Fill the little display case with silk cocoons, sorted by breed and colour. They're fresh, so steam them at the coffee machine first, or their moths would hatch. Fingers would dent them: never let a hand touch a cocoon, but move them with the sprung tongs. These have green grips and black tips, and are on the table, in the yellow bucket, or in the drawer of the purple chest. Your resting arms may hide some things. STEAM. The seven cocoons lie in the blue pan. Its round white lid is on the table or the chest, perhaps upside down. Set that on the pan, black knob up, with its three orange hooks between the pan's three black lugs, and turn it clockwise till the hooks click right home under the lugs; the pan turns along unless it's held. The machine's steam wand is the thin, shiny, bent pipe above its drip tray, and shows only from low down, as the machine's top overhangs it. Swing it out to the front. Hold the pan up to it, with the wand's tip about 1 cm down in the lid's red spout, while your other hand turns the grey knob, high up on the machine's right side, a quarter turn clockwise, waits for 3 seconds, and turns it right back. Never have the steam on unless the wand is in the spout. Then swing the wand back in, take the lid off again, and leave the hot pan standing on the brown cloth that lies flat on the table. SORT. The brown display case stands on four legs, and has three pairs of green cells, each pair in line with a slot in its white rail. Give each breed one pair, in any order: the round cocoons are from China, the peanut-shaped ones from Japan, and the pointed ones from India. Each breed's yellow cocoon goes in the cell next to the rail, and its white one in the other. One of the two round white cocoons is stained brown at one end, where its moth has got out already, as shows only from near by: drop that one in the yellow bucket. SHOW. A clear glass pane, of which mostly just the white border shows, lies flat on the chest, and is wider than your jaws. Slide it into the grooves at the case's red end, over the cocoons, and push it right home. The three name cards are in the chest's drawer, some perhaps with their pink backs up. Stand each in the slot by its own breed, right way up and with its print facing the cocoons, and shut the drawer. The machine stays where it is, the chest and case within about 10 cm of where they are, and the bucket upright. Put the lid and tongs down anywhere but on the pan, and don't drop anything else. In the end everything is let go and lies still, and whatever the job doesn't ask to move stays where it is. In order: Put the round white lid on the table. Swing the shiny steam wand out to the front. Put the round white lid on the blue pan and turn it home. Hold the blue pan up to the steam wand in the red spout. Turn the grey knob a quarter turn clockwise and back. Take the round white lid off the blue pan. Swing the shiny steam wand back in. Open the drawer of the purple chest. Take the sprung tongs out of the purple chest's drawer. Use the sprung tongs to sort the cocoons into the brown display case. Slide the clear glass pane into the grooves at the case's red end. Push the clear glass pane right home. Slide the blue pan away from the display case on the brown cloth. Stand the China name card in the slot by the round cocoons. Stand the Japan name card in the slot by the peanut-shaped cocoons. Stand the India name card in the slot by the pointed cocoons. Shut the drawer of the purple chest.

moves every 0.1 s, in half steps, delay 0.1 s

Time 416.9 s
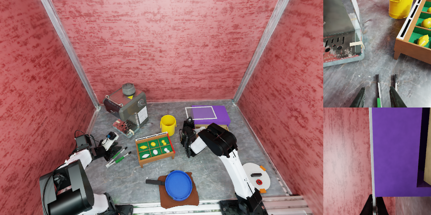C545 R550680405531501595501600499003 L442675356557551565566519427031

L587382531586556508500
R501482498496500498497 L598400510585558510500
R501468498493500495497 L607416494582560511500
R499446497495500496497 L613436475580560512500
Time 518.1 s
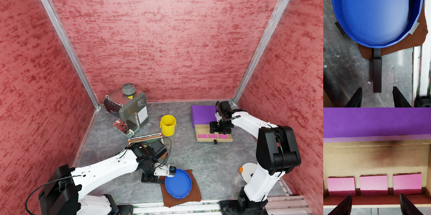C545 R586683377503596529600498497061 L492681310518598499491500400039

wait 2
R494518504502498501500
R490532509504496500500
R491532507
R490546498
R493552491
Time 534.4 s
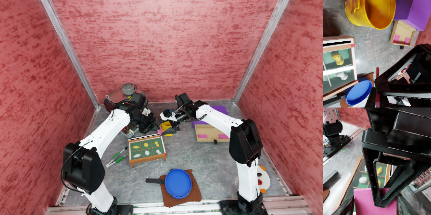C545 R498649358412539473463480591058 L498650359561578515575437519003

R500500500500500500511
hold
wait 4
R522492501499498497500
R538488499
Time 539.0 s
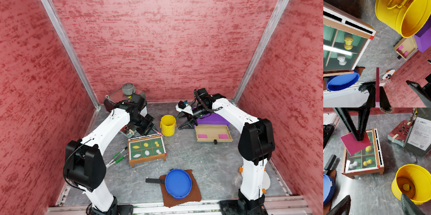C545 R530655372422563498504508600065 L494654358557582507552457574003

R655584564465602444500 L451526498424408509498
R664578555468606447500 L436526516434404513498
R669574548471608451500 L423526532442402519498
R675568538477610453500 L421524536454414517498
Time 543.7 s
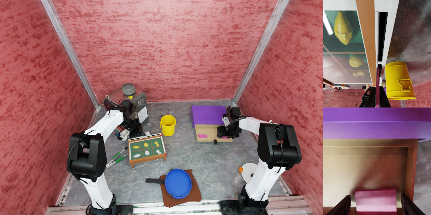C545 R601695377502596529600497500065 L476671365546589509481500598003

R502508496 L478514501
R502508496 L478520501500498504498
R502504496 L478526501499498506498
R501504498 L477530499496496515498
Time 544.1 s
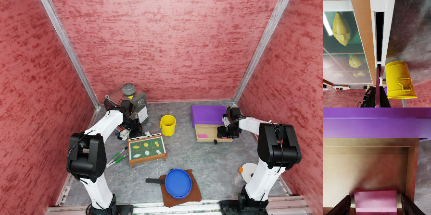C545 R601696377502596529600497501065 L476671365546588509483499598003

R502504496 L473532497492494525498
R501504498 L475534498490494533498
R502504496 L477536499488494538498
R502504496 L483534499488496538498
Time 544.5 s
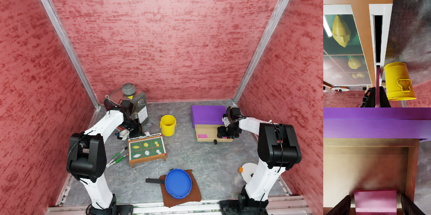C545 R601696377502596529600497501065 L474674365539592508482499598003

R502504496 L498518499493498527498
R502504496 L500512500495500522498
R501504494 L500512500495500517498
R500502496 L498510499494500513498
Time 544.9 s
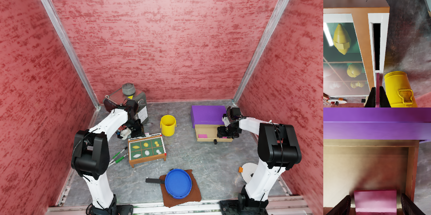C545 R601696377502595530600498501065 L475674365531595506482499598003

R500502496 L498510499496498509498
R501502494 L498510499497498507498
R501502494 L498510499499500508498
R500502496 L498510499499500508498
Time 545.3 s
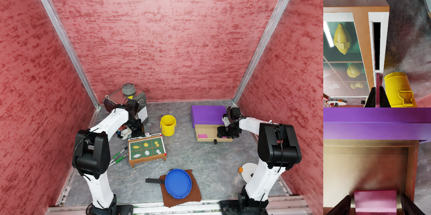C545 R601696378502595530600498501065 L475675365530595506482500598003

R500502496 L498510499497500507498
R502502496 L496510500498500506498
R500502496 L496508498
R500502496 L496508498
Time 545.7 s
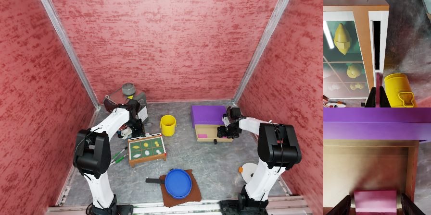C545 R601696378502595530600498501065 L475675365528596506482500598003

R500502496 L496508498
R500502496 L496508498
R500502496 L496508498
R500502496497500501483 L496508498
R500502496497500501483 L496508498
R499502497497500501491 L496508498
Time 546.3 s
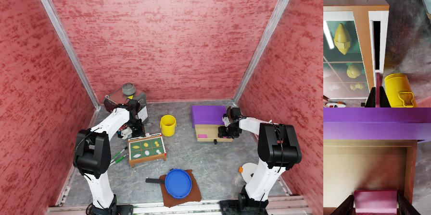C545 R602696377502595530600497501054 L475675365528596506482499598003

R498502499498500499493 L496508498
R498502499500498500493 L496508498
R498502499500500500493 L496508498
L496508498
L496508498
L496508498
L496508498
L496508498
L496508498
L496508498
L496508498
L496508498
L496508498
L496508498
L496508498
L496508498
R496490489496500500490 L500506500499500502516
R493478482491500501490 L504504502498498504516
R493454482491500501490 L506502502499500502512
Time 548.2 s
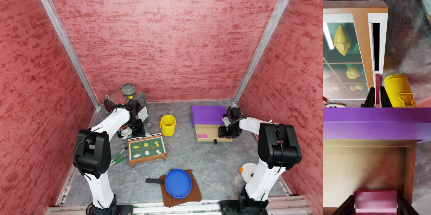C545 R602696377502596529600497501054 L474677366525597504481500598017

R492432479490500502490 L511486500
R483404488496498505490 L508460491498500495500
R475382492499494508490 L505438478493500497500
R429374498505480533490 L510410487498500495500
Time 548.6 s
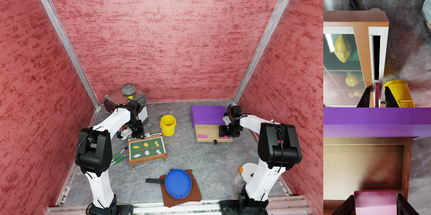C545 R601690376502597524600499499054 L473676365522597502480502598018

R385372505510466557504 L515390500504502491500
R347364511516458579500 L541402496507514479500
R331352514521454592490 L564420488507526468500
R331336508524454597490 L605444480514554456500
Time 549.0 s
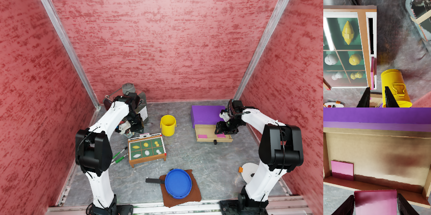C545 R585678373469593518595529512054 L474664367524597505483499598018

R337326500525456600490 L637446480526578444500
R353316493525458598504 L647442491543592440500
R365310490524462597500 L640440504555598439500
R388318491524468586490 L625438508564598443500
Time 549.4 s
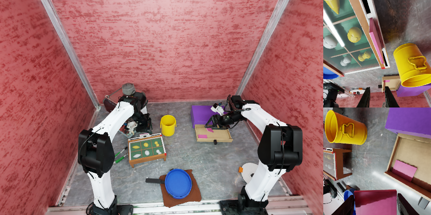C545 R565659372430570513570565528054 L491661364543590502519489597018

R410330492523472577490 L618434509569596445500
R435360494525478559490 L612432507573594446500
R454384500525484543490 L610428503577594448500
R471412501522490529490 L606424497579592447500
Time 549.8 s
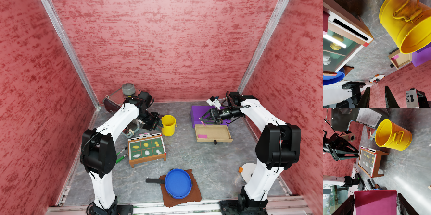C545 R555645371412547507546581535054 L505657366560580504552458574018

R479428504522492520504 L603420494582590446500
R485440504522494514490 L597416487585588445500
R486444507523494512493 L596414485589588445500
R488444508524496510493 L587416479584582447500
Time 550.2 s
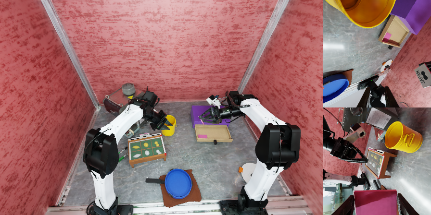C545 R554643370410543507543583535054 L517653365573568501564430532018

R488446508524496510493 L582416476581576448500
R489452506520496509490 L565424476563560455500
R494462504517496505490 L551432476550546460500
R497472501514498502490 L537440481533532469500
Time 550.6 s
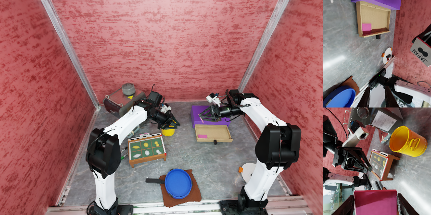C545 R552638371408539507539583541054 L525649363581558497558419494018

R499484497508500501490 L526446485524524473500
R500492496504500500504 L521446487519518476500
L518448488517516477500
R501506498496500498490 L518448488514514478500
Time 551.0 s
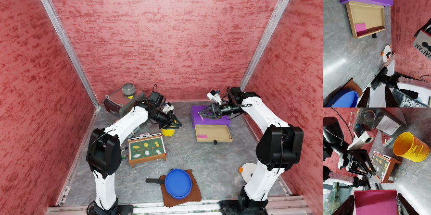C545 R552635371408538509538581545054 L526648362582557496556418488018

R501508498 L518448488514514478500
R501508498 L516452487511514481500
R501508498 L512458488507510483500
R501508498 L507466490505508489500
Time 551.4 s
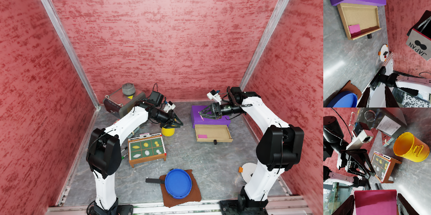C545 R552635371408538509538581545054 L528646362585552494550415483018

R500508500 L503472493505504493500
R502508501 L500478496504502495500
R502508501 L499480497
R501508503 L498484499
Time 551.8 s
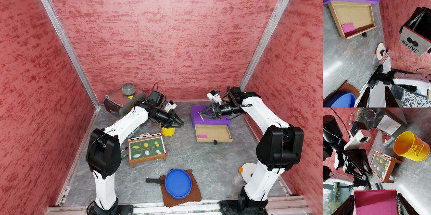C545 R552635371408538508538581545054 L528643361587549493547414481018

R501506503 L499492502
R501506503
R501506503498502499504
R501506503498502499490 L499502502
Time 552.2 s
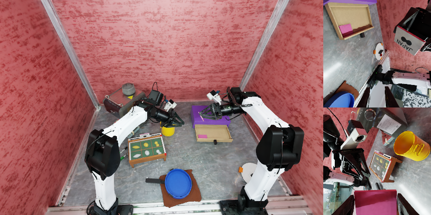C545 R552635371408538508538581545054 L528642361587548493546414480018

R501506503498502499493 L499504502
R501506503500500500493 L499504502
R501504503500500500493 L499504502
L499504502
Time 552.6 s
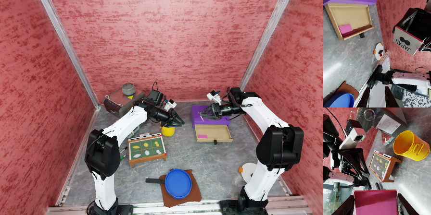C545 R552636371408538508538581544054 L529642361587548493546414479018

L499504502
L499504502
L499504502
R496512498483506495490 L499514497530512511509
R492524494464514489490 L501524494559526519509
R485534489448518484490 L503526484584542527505
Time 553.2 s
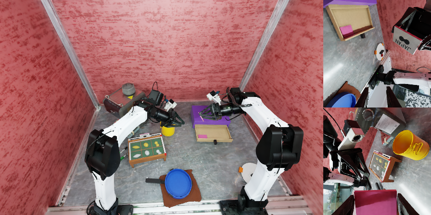C545 R552637371409540508540583538054 L529643361586551495548418469026

R478538484440520483490 L504524476598552531500
R477538482437524479504 L501518472599558534500
R478540480433526478500 L497514472599562534500
R479542478432530475490 L491508475596566535500
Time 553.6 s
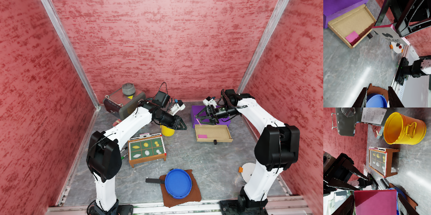C545 R548644368413550502550586508055 L531646356576565498542448426026

R479540478432532475490 L487508475595568537500
R481542474433534473490 L482506475591572537500
R480538472436536472490 L481506474587574540500
R478534469436536472490 L477502477585576541500
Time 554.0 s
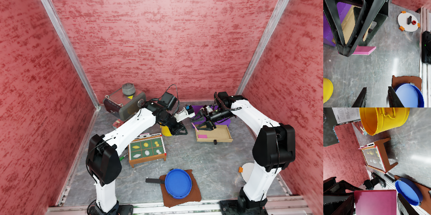C545 R544651364420560495559576473054 L532646352566575504515492402026

R477528466436538472490 L473502476582578542500
R474518460438536473490 L472500475579580545500
R470514452437536475490 L469498476576582546500
R467502445440532478490 L468494478573584549500
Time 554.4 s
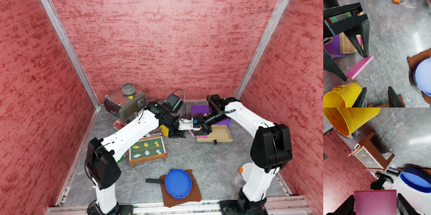C545 R539655360426566488561559447054 L530646348555583510480525405026

R467492440445530481490 L466494479570584550500
R470480444454526487490 L466490479564582549500
R474472445461522490504 L466488477560578548500
R481464453473514493490 L474488480545562537500
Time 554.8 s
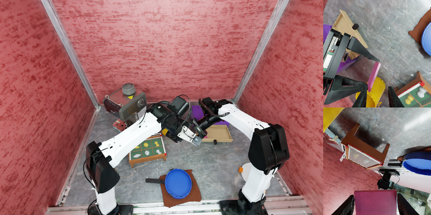C545 R532657352430568478557535426054 L528643344542589520434545440026

R482462460482510497493 L479488482531546529500
R491466470489506500493 L482494490518526519500
R497470481496504500493 L485498494510514513500
R502472486 L485504496505506509500
